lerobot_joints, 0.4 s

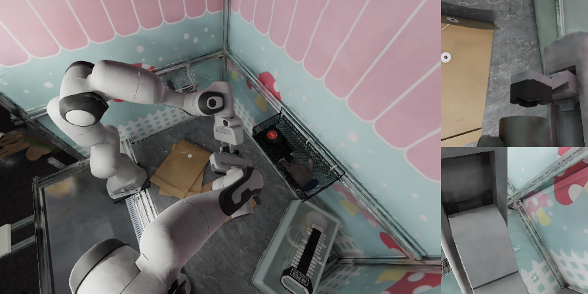R joints 23 -1 3 -139 126 124 -72, 475 38 343, 37 92 -9, 79 -36 -50, 67. L joints -15 1 0 -122 -48 109 52, 473 50 345, -24 -67 -70, 11 -74 66, 33. Camera 232 -302 1087, 25 44 -86, 87 -49 0
{"right_j1.pos": 23.0, "right_j2.pos": -0.7, "right_j3.pos": 2.9, "right_j4.pos": -138.8, "right_j5.pos": 126.5, "right_j6.pos": 123.9, "right_j7.pos": -72.2, "right_grip.pos": 86, "left_j1.pos": -15.2, "left_j2.pos": 1.1, "left_j3.pos": -0.1, "left_j4.pos": -122.0, "left_j5.pos": -48.5, "left_j6.pos": 109.4, "left_j7.pos": 51.9, "left_grip.pos": 43}

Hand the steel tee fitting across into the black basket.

{"right_j1.pos": 22.9, "right_j2.pos": -1.2, "right_j3.pos": 3.1, "right_j4.pos": -139.1, "right_j5.pos": 126.2, "right_j6.pos": 124.3, "right_j7.pos": -71.7, "right_grip.pos": 17, "left_j1.pos": -15.2, "left_j2.pos": 1.1, "left_j3.pos": -0.1, "left_j4.pos": -122.0, "left_j5.pos": -48.5, "left_j6.pos": 109.5, "left_j7.pos": 52.0, "left_grip.pos": 0}
